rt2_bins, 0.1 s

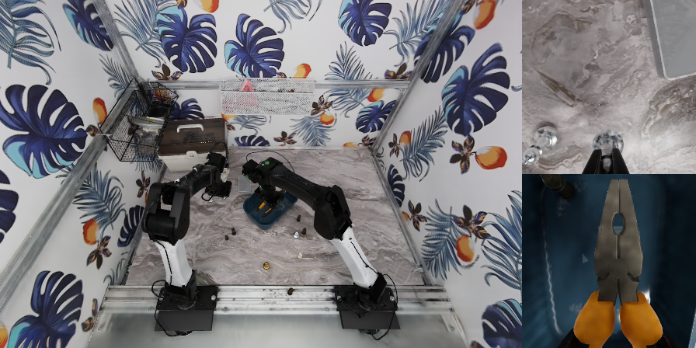R 340 13 92, 12 -12 -99, -70 -71 0, 54. L 406 224 65, 29 -7 -95, -19 -98 1, 10. Camera -140 47 875, 63 1 -78, 0 -100 -1

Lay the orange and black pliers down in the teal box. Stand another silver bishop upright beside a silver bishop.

0 128 128 120 128 128 128 220 128 128 125 128 128 128 255
